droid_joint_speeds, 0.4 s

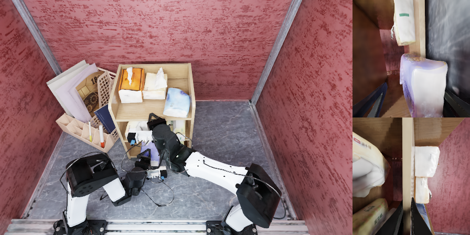R joints 53 86 59 20 31 -86, 350 14 318, 93 37 -9, 8 3 100, 14. L joints -55 116 24 73 -40 77, 307 54 55, 94 -23 -25, -25 5 -97, 92. Camera -139 -87 905, 64 1 -77, 1 -100 0

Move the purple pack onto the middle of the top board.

[0.00, 0.00, 0.00, 0.00, 0.00, 0.00, 0.92, 0.00, 0.03, 0.00, 0.03, -0.02, 0.00, 0.08]
